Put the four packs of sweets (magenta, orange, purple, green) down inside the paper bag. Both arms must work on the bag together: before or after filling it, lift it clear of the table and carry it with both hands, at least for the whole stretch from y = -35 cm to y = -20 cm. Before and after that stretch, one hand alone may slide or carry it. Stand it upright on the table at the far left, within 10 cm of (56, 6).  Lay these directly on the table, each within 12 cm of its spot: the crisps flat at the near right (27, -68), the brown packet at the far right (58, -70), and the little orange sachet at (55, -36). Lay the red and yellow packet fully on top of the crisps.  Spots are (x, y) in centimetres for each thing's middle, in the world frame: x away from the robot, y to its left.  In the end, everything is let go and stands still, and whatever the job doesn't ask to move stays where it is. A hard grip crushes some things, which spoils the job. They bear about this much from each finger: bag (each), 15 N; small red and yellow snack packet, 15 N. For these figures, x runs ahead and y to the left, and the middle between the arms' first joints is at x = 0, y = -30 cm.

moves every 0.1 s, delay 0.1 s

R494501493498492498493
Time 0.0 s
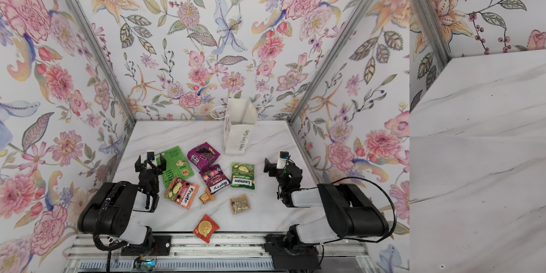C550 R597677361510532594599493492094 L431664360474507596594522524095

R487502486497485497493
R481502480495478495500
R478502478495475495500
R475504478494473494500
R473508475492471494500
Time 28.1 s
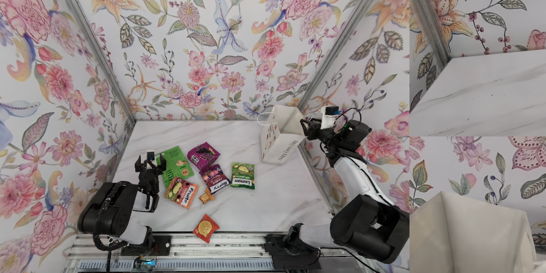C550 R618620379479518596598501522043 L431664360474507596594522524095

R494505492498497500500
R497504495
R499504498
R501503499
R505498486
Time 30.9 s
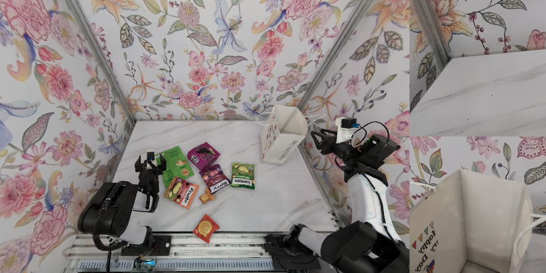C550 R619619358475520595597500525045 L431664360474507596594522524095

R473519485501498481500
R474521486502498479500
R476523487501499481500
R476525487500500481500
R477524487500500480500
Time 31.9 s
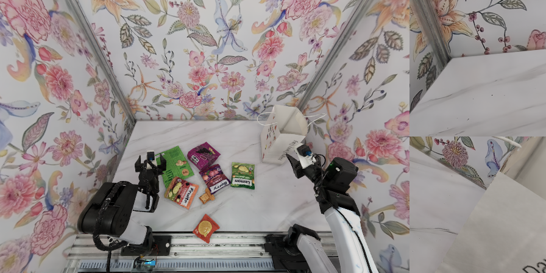C550 R594637344476529593584458535036 L431664360474507596594522524095

R482526487500503479500
R484524488500503481500
R485526487499504480500
R486525487500505480500
R487523488500505481500
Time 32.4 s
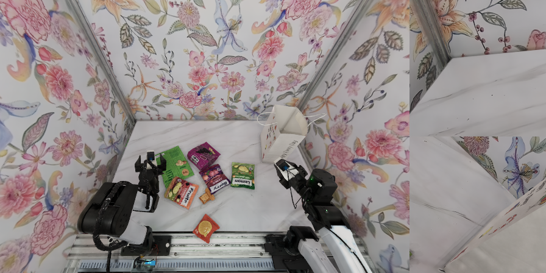C550 R582647338478533592570440539036 L431664360474507596594522524095

R488524487501506480500
R490523488501508479500
R491520488502507481500
R493519489503509481500
R493519489504509480500
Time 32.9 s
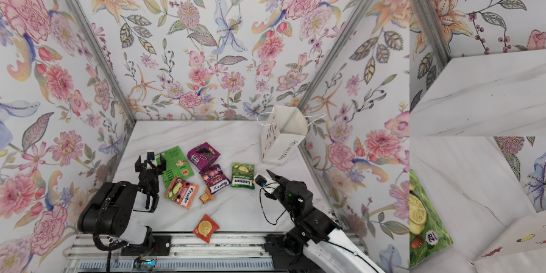C550 R570657330479539590550426544036 L431664360474507596594522524095

R492518490504509482500
R490517491505509483500
R489513492507510485500
R487509493508509488500
R485509491509508489500
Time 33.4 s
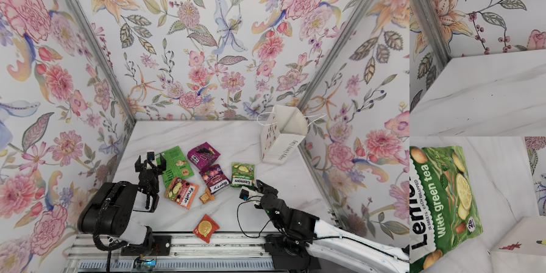C550 R561670323489546588524415547036 L431664360474507596594522524095

R483507491509507490500
R481503491509506492500
R480506497509506495500
R482510501509506497500
R486509503509505500500
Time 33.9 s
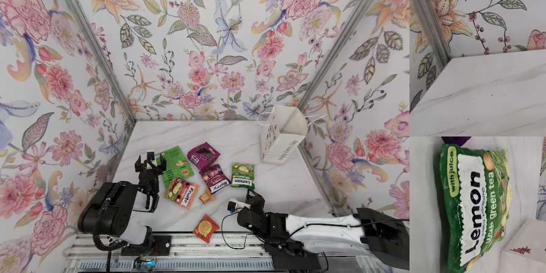C550 R554681318499546589501411546036 L431664360474507596594522524095

R489508507508504504500
R490504510509504508500
R494507511508503507500
R498506510507503504500
R498503509506503504500
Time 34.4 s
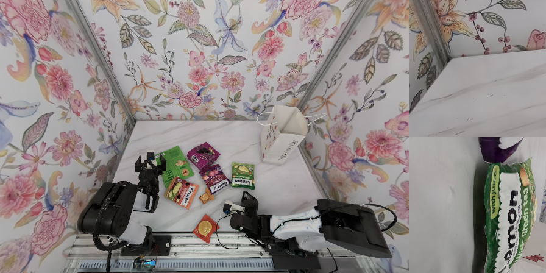C550 R551689319501544590500410544036 L431664360474507596594522524095

R496501508506502504500
R497502506505502503500
R500501505505502502500
R501504504503501501500
R502507503
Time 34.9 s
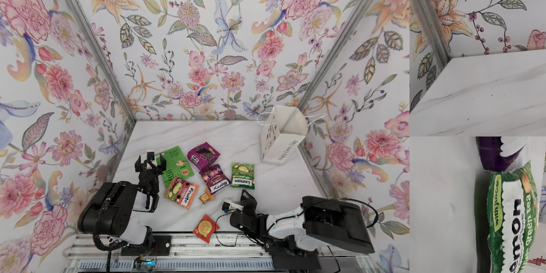C550 R550691321501541591504409540036 L431664360474507596594522524095

R502510502
R503513501
R503512500
R504512498497500498500
R504512497496499497500
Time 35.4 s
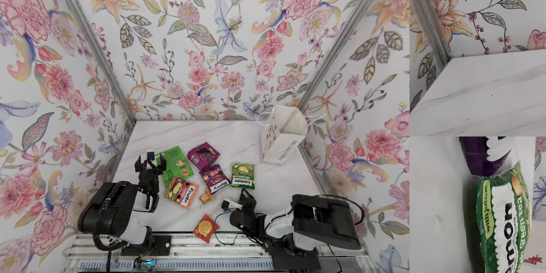C550 R550690323502536593507407536035 L431664360474507596594522524095

R504512496496499496500
R504512497496499496500
R504512496496499496500
R504512496496499496500
R504512496496499496500
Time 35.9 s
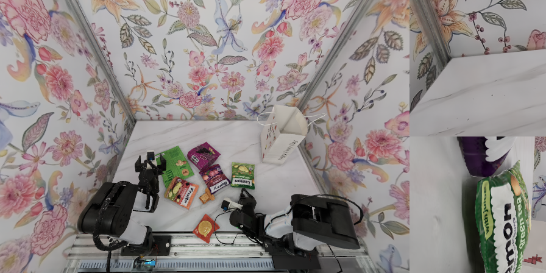C550 R550690323502535593508407535035 L431664360474507596594522524095

R504512496496499496500
R504512496496499496500
R504512496495499496500
R504512496495498496500
R504512496495498496500
R504504498496498496500
R505497500496498496500
R506497506496498496500
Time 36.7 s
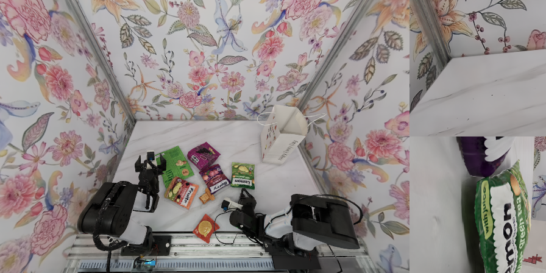C550 R550690323502536593508407536035 L431664360474507596594522524095

R506498512497499496500
R505498517500500497500
R503498518
R502498519
R501497519
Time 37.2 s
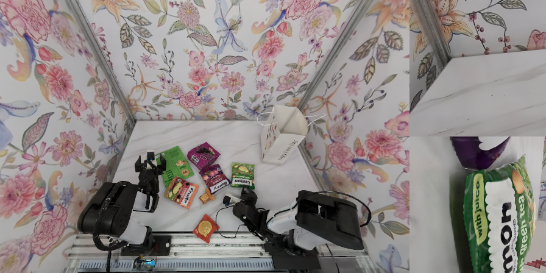C550 R553691328503540592506408540035 L431664360474507596594522524095

R500497519
R499497518501497499500
R498497513
R497492508504498499500
R497487505507498498500
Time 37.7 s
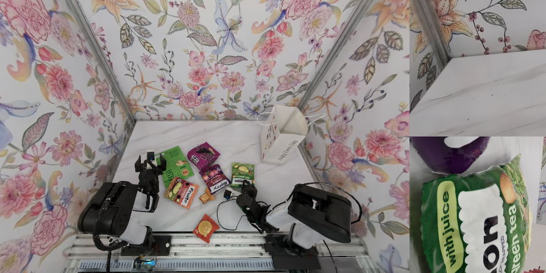C550 R554691334503540592506408540035 L431664360474507596594522524095

R498482506510499498500
R498478507512500499500
R498478507511501501500
R498478507510503503500
R499480506509503504500
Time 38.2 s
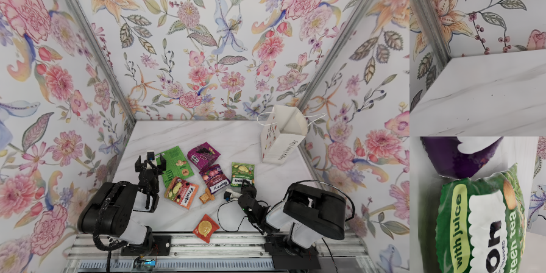C550 R553690335500537593498407537035 L431664360474507596594522524095

R500481506508504504500
R500482505508504504500
R501483505508504504500
R501484505507504504500
R501488504505503503500
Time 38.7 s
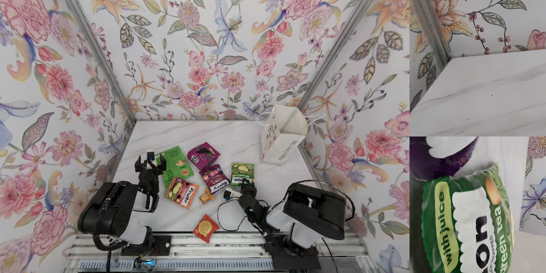C550 R553687335501534594500406534035 L431664360474507596594522524095

R501493502503502501500
R499496501
R499498501
hold
hold
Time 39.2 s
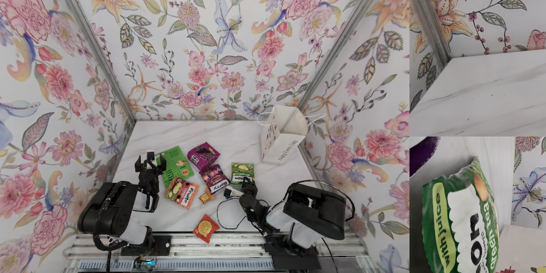C550 R554685336503530595502405530035 L431664360474507596594522524095

R499500503500500501495
R499500506500500501495
R498500506500499501494
R498501505499499500494
R497502502499498500494
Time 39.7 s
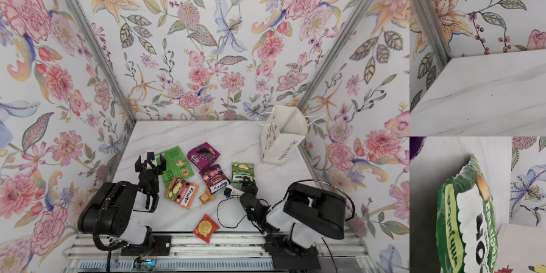C550 R554684337504529596503404529029 L431664360474507596594522524095

R496503501499498500494
R497503501499498500494
R497503501499498500494
R497503501499499500494
R498502501499499500494
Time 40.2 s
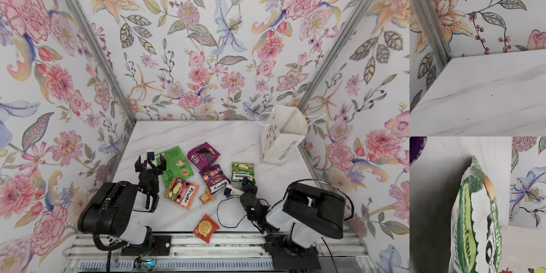C550 R554684337503529596502404529019 L431664360474507596594522524095

R499501501499500500494
R500501500499500500494
R500501500499500500495
R501502500499500500495
hold
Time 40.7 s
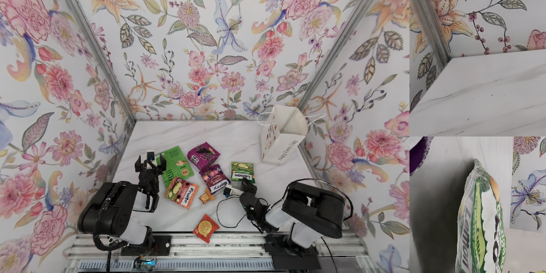C550 R553685338502530595502405530007 L431664360474507596594522524095

hold
hold
hold
hold
hold
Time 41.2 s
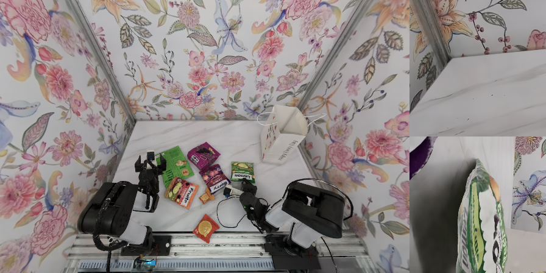C550 R553685338502530595502405530004 L431664360474507596594522524095

hold
hold
R500476500498500500496
R500453499496500501500
R500440499489500502500
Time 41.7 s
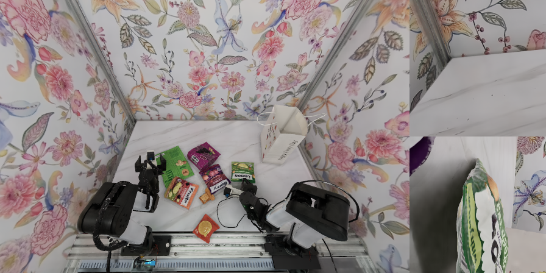C550 R553685338502531595501405531003 L431664360474507596594522524095

R501448498481500501500
R506471494470499495500
R509486489464498492507
R513480487468500498500
R514467486474503506500
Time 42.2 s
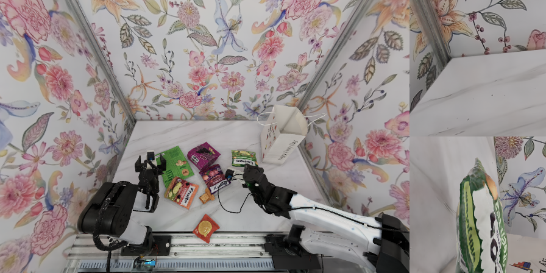C550 R551654341499546589514412546003 L431664360474507596594522524095

R516460487485506513500
R516457489494509517500
R517458489499510519500
R517455491502511521500
R518449492505512523500
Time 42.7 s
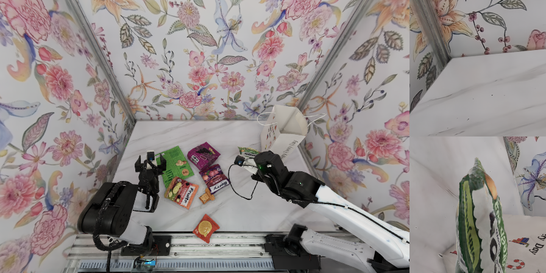C550 R557637339497557582534423555003 L431664360474507596594522524095

R518446491507512524500
R520446489508512525500
R522447487508512525500
R523449487508512525500
R523450487508512525500
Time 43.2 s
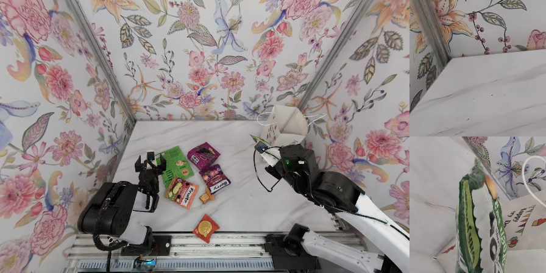C550 R565619335496550586560432542003 L431664360474507596594522524095

R522452492506512525500
R520453497505512525500
R517456505503512525500
R514459511502511525500
R510466523500511525500
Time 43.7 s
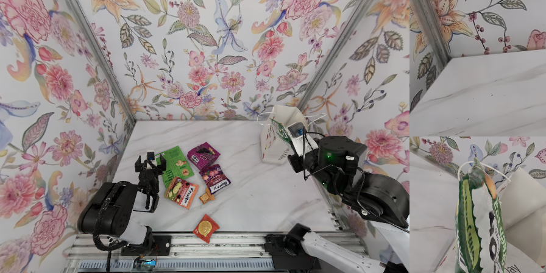C550 R577598332499540591586454522003 L431664360474507596594522524095

R507471530498510525500
R504476536497509524500
R502478539497507523500
R499483532498505519500
R503487532499504517500
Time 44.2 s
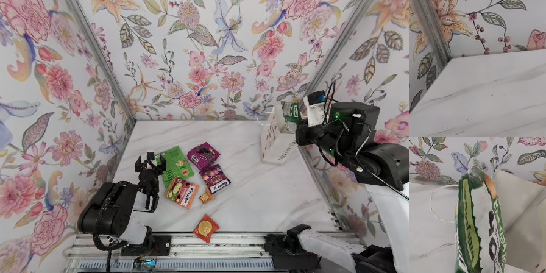C550 R583589346504546589598480505003 L431664360474507596594522524095

R507488532500505517500
R512487537500506517500
R514490540500506516500
R516494539500505516500
R517495535500504515500
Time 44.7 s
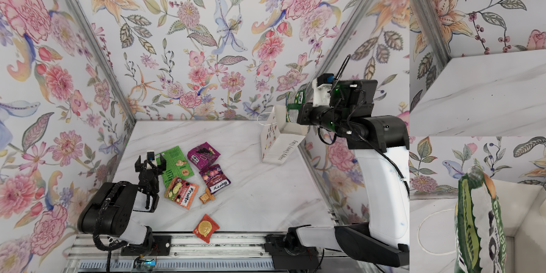C550 R590587360506551586600499493003 L431664360474507596594522524095

R510494526502502512500
R508493522503501510500
R506494519503501509500
R509492519503501508500
R508494518503501507500
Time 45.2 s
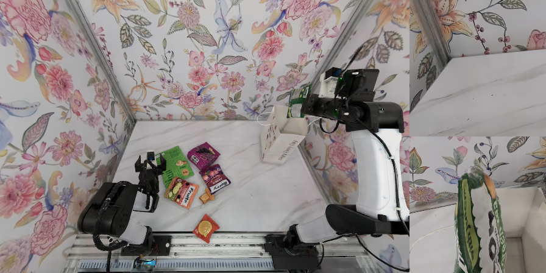C550 R598588369506554584598513485003 L431664360474507596594522524095

R505496516503500506500
R503496513503500505500
R502494512503499504500
R503492512504499503500
R503493513504499503500
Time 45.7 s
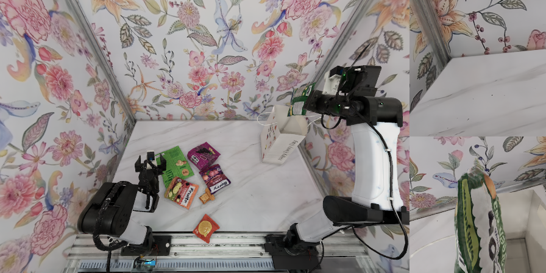C550 R601589372505555583596520482003 L431664360474507596594522524095

R503494513503500502500
R501494512503499502500
R499494510503499501500
R498495507503498500500
R498494506504498500500
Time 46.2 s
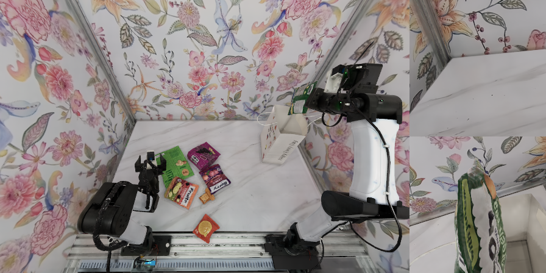C550 R603589374505555583595522480003 L431664360474507596594522524095

R498493506504498500500
R498493506504498500500
R498493506504498499500
R498493506504499499500
R499495505503499499500
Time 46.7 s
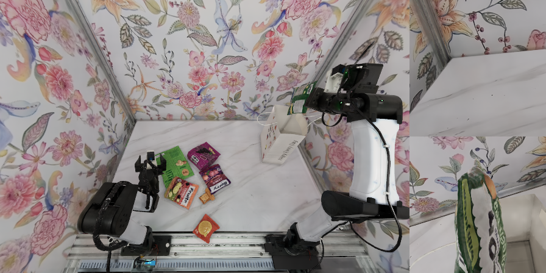C550 R603588375503554584595523481003 L431664360474507596594522524095

R499497504
R499499502
hold
hold
hold
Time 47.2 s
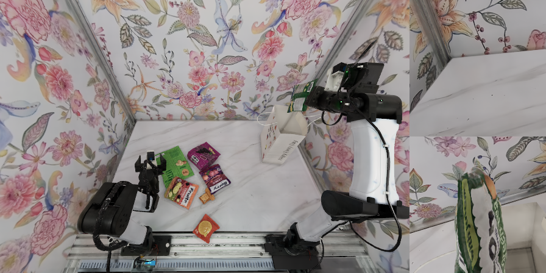C550 R603587376503552585596523482003 L431664360474507596594522524095

hold
hold
hold
R500515503494499501500
R500530506489498501500
